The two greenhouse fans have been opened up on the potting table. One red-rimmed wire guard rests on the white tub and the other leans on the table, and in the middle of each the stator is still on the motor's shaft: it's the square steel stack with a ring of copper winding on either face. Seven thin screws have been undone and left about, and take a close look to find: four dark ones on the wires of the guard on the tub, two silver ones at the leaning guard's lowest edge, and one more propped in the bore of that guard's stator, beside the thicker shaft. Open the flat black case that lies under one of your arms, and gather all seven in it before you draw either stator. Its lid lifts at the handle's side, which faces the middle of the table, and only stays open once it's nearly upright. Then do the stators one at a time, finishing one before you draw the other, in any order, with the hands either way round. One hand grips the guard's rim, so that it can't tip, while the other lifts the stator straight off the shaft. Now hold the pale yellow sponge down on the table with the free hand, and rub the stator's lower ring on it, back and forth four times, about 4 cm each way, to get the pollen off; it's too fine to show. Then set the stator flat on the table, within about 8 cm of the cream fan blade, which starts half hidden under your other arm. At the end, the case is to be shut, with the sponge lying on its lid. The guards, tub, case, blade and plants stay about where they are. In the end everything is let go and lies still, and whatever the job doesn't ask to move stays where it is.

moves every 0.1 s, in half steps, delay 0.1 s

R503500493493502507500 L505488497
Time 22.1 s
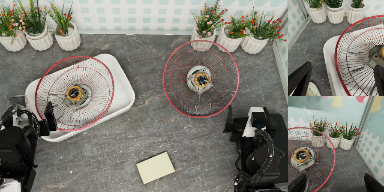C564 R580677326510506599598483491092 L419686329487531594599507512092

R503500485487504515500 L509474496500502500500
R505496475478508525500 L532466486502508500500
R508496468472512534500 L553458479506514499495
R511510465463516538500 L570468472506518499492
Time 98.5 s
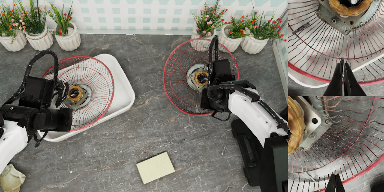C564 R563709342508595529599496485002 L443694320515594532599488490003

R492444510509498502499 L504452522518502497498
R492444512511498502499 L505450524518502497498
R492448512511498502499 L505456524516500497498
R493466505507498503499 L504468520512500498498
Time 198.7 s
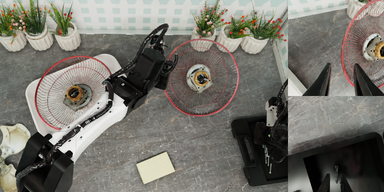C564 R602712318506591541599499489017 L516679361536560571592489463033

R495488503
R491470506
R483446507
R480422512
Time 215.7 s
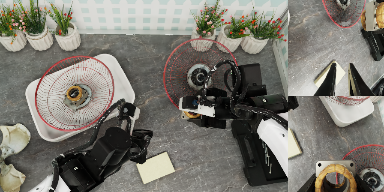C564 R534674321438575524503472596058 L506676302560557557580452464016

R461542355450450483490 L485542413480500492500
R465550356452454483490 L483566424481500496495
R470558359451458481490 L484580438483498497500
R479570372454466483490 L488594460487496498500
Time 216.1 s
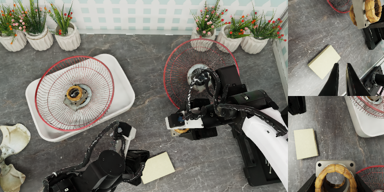C564 R526677310440580504478478595058 L504680289564558551576446465009

R487578382454474483490 L493590473491496498500
R501570394456484484490 L498566488495496497500
R505568403458490486490 L499554494498496498493
R507562413461492487490 L499542496498498498492
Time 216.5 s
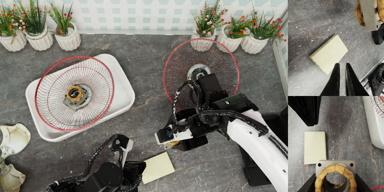C564 R521684304444582494465483592058 L503691285565559549576444467004

R508562415461494489490 L497546495
R508560415461494487490 L495550493497498505500
R512552416461496487490 L492546491495498505500
R514546416461496487490 L492538491495498505500
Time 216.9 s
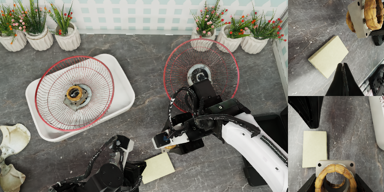C564 R519690303444583493463483591058 L504693286566557549575442467000

R516544417461498487490 L490532492495498505500
R516546415459498488490 L490534490495498507500
R516548415457498488490 L488536490493498507500
R516550415457500488490 L487538488493498507500
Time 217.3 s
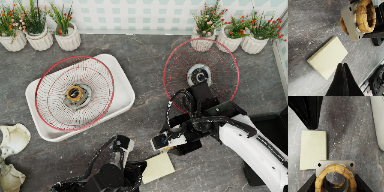C564 R519692303444583494462481591058 L504693286566556550574442466000

R518544415457500488490 L490534490493498507500
R517536413459500488490 L493520493497498505500
R520530415459498488490 L498506498
R520530415459498488490
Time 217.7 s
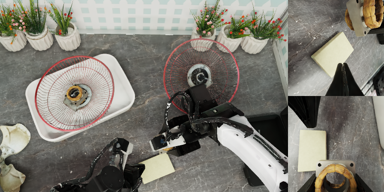C564 R518694303444583494463481591058 L503697285564559549576443469000

R522530414457498488490
R522530414457498488490
R520526416459500488490
R520518425463500489490
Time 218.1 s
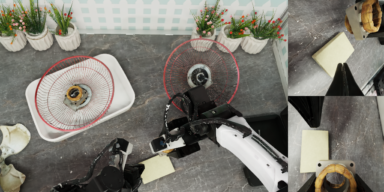C564 R518696300445583491462485591058 L503697285564559549576443469000

R517506440470500492490
R515500454475500495490
R513498463481500496490
R511498471483500495490
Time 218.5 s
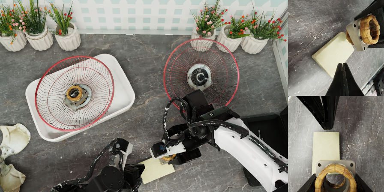C564 R519698295447583483461494592058 L503697285564559549576443469000

R510500478489500496490
R507500486491500498490
R505500493
hold
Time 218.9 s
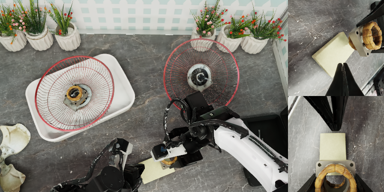C564 R520698292448583479461499592058 L503697285564559549576443469000

hold
hold
R499500504
R499498504
R499498504
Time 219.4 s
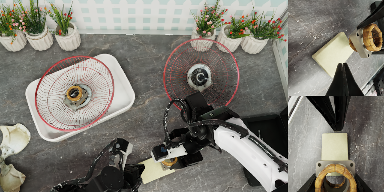C564 R520698292449583478461501592058 L503697285564559549576443469000

R499498504
R499496504
R498498502
R498498502
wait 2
R487506496 L502512498
R474514491 L504526497
R462526483 L504540497
R455536478500500498490 L504542499
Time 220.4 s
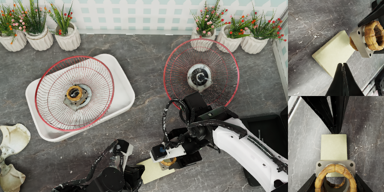C564 R519698292448583478461499592058 L503700284564560548577444469000

R462542475 L504532501
R478534484 L507512505503500495500
R488530492 L507506507503498493500
R493526497 L507508507503498493500
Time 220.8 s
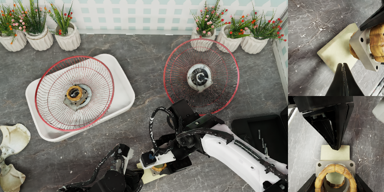C564 R513702288449583477459500591058 L502707283563561548577445469000

R493528495 L505516505
R494528491 L503518504
R496528491 L503512505
R498528492 L503510505
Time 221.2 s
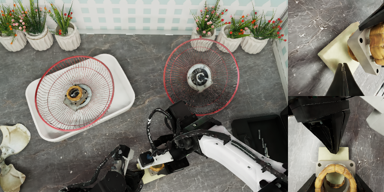C564 R511703288448582477460500592058 L503710283564561548577444469000

R499530494 L503512504
R501528494 L501512504
R501524496 L501508504
R501520496 L500504502
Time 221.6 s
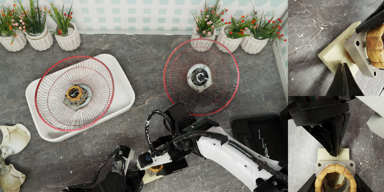C564 R511705288448582477460500592058 L503712284564559548576444468000

R501516496 L498504502
R503516493 L498504500
R503516493 L496506501
R503516493 L496506501
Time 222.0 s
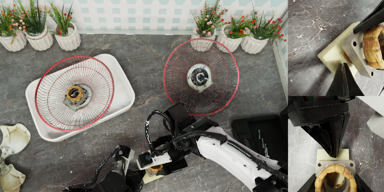C564 R511706288448582478460500592058 L504712284565559549576443468000

R503512495 L496506501
R504508499 L496504501
R504506501
R504506501
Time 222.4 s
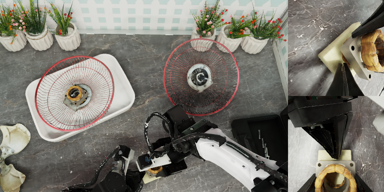C564 R510707287448582477461500592058 L504712284565559549576443468000

R504504501
R504504501
R504502499
hold
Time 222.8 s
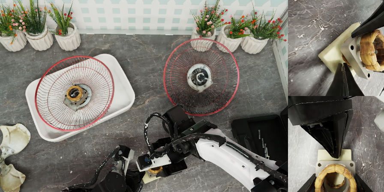C564 R511708287449583478461500592058 L503712284564559549576443469000

R517500505498500500490
R532498508
R547496519
R558492527498500502490
R556490528
